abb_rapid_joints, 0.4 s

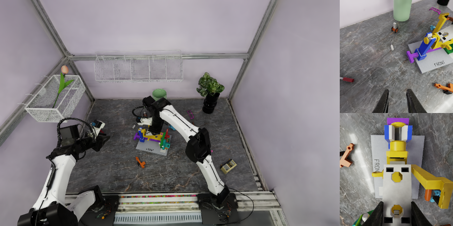R joints 41 131 133 -84 -6 -35, 342 22 150, 5 19 -98, 97 -24 0, 40. L joints 17 57 44 -36 36 35, 287 284 186, 67 -43 -61, -54 -84 -1, 23. Camera -117 -55 878, 63 -1 -77, -2 -100 0
T_ROB_R: MoveAbsJ [41.1,130.6,133.5,-83.7,-6.5,-34.8], vmax, fine, tool0;
T_ROB_R: g_MoveTo 39.8;
T_ROB_L: MoveAbsJ [16.5,57.2,44.2,-35.6,36.0,34.9], vmax, fine, tool0;
T_ROB_L: g_MoveTo 23.3;

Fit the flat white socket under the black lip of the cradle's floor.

T_ROB_R: MoveAbsJ [40.5,131.6,132.5,-83.4,-8.3,-34.6], vmax, fine, tool0;
T_ROB_R: g_MoveTo 0.0;
T_ROB_L: g_MoveTo 23.8;
